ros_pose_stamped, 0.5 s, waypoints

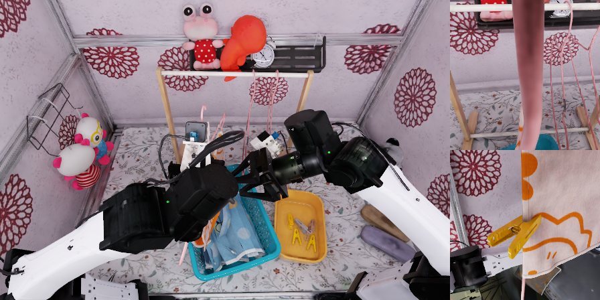R 172 28 406, -1 87 -50, -6 -50 -86, 53. L 210 97 467, 96 -13 -26, -14 -99 -1, 4. Camera -130 61 886, 64 -1 -77, -2 -100 -1
right_pose: {position: {x: 0.1716, y: 0.0281, z: 0.4059}, orientation: {x: -0.866, y: 0.024, z: 0.018, w: 0.499}}
right_gripper: {position: 0.0526}
left_pose: {position: {x: 0.2104, y: 0.0970, z: 0.4670}, orientation: {x: 0.791, y: -0.056, z: 0.608, w: 0.039}}
left_gripper: {position: 0.0041}

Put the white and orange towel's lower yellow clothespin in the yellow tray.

right_pose: {position: {x: 0.1860, y: 0.0894, z: 0.3789}, orientation: {x: -0.866, y: 0.029, z: 0.019, w: 0.499}}
right_gripper: {position: 0.0531}
left_pose: {position: {x: 0.2105, y: 0.0972, z: 0.4670}, orientation: {x: 0.790, y: -0.056, z: 0.609, w: 0.038}}
left_gripper: {position: 0.0000}
